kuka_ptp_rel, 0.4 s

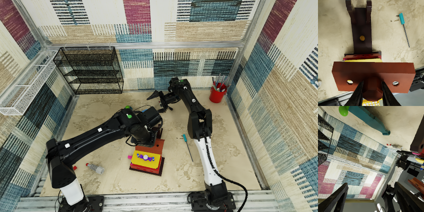R joints 15 147 145 -82 -73 69, 449 -26 188, -21 93 -29, -85 -32 -41, 82. L joints -57 103 101 -75 -2 -42, 213 -16 204, 14 -19 -97, -27 -95 14, 30. Camera -122 -65 881, 63 0 -77, -3 -100 -2

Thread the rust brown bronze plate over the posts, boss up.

R: PTP_REL {A1 0.04, A2 -0.28, A3 -0.69, A4 0.44, A5 0.01, A6 0.13}
R: GRIP(81.0)
L: PTP_REL {A1 -0.05, A2 1.43, A3 -2.98, A4 0.86, A5 0.40, A6 -0.08}
L: GRIP(0.0)
